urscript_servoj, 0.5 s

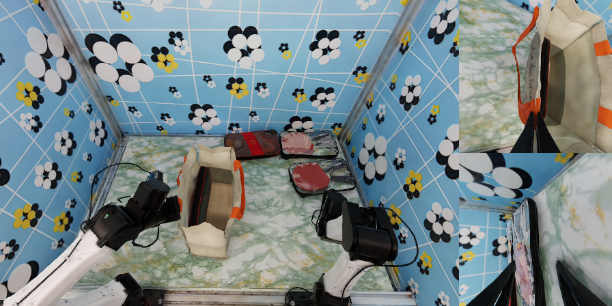R joints -12 103 24 50 14 84, 376 -430 37, 78 -42 -47, -51 0 -86, 61. L joints -38 57 62 -55 -9 -45, 228 158 242, 58 -28 -76, 4 -93 37, 3. Camera -101 -17 914, 63 1 -78, 2 -100 -1
servoj([-0.2089, 1.7941, 0.4235, 0.8736, 0.2450, 1.4629]) # right
rq_move(86) # right
servoj([-0.6671, 0.9901, 1.0852, -0.9638, -0.1506, -0.7803]) # left
rq_move(246) # left

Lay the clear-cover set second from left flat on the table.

servoj([-0.4152, 1.4084, 0.3989, 0.5051, -0.2469, 1.2836]) # right
rq_move(83) # right
rq_move(255) # left
